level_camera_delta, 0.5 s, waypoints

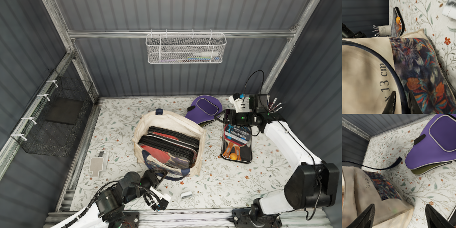R 237 663 508, -64 59 48, 75 60 26, 70. L -34 743 269, 75 35 55, -33 93 -14, 15. Camera 893, 0 78 63, 100 1 0

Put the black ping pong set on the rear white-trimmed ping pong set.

R432430414531448473501 L500500500500500500485
